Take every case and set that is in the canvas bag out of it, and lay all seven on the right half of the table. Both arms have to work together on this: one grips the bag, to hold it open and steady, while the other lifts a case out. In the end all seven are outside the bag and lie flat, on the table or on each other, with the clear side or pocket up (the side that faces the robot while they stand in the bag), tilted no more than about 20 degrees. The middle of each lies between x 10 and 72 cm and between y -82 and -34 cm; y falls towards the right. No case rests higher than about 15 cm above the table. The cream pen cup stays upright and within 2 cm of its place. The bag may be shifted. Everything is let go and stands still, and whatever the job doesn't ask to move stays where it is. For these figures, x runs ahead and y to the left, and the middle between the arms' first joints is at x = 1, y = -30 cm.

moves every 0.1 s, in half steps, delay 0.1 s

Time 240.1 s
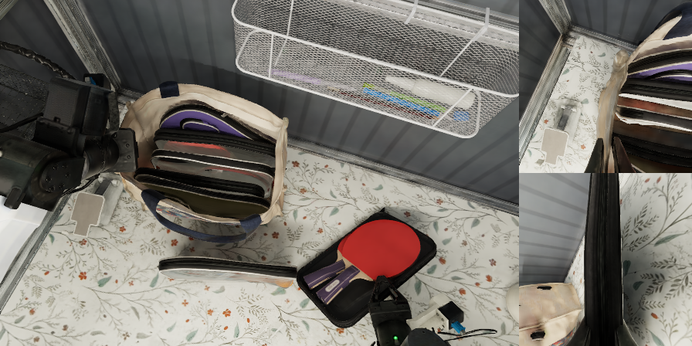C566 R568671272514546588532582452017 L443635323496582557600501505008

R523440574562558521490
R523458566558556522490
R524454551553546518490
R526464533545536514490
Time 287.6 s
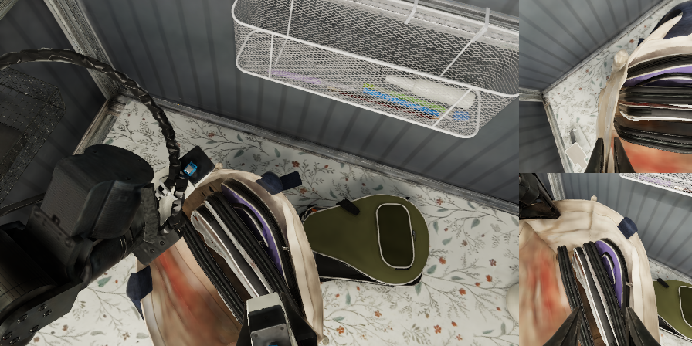C566 R504609256478548585594487532041 L475612292524577560564533431008

R428548493486454460500 L501498502
R451544493490466472500 L501498504
R465554501494478483500 L503498501
R477552508498488494500 L503498501
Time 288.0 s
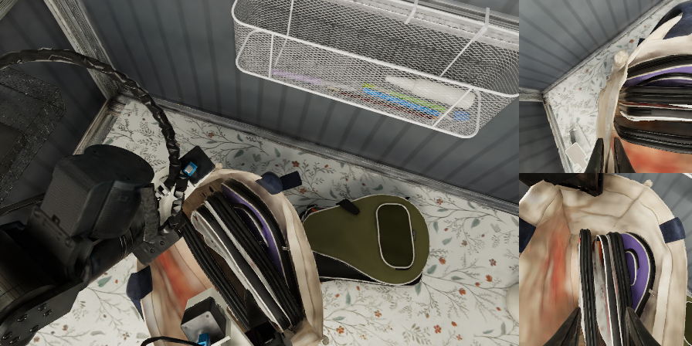C566 R496616256473556578584475548041 L475612292524577560564533431008

R477560514499492498500 L503496501
R479546512500492500500 L501498504
R477534514501494504500 L501498504
R477524514504494505500 L501498504
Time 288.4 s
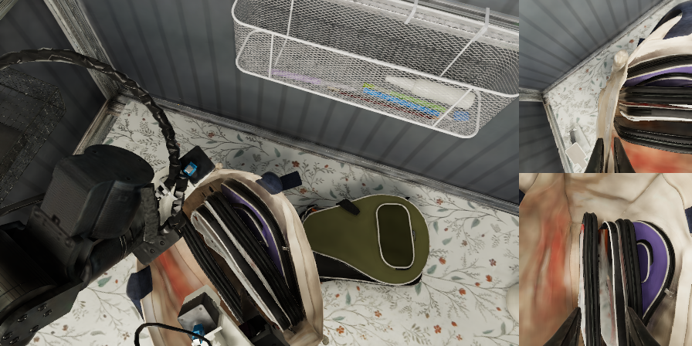C566 R495625257474559577583473549041 L475612292524577560564533431008

R479524513504494505500 L503496501
R479528512501494504500 L503496501
R480526511501494504500 L503496501
R482520508501494504500 L501498502
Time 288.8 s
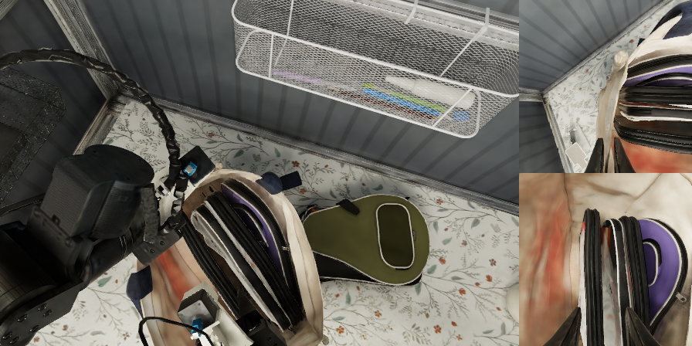C566 R494630259473557577583473549041 L475612292524577560564533431008

R484516508501494504500 L501498504
R484516508501494504500 L501498502
R483518506499494503500 L503498501
R485518505 L503496501
